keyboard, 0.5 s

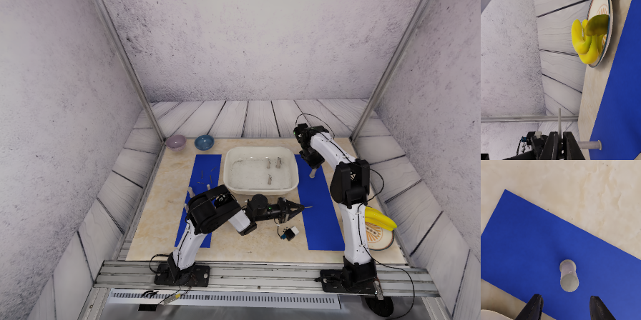R 329 758 622, 40 90 17, 42 -1 -91, 37. L 212 739 380, 99 1 12, -1 100 -1, 4. Camera 862, -3 76 65, 100 4 0

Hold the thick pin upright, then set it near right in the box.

R> d1 f9 w3 i1 e5 L> x4
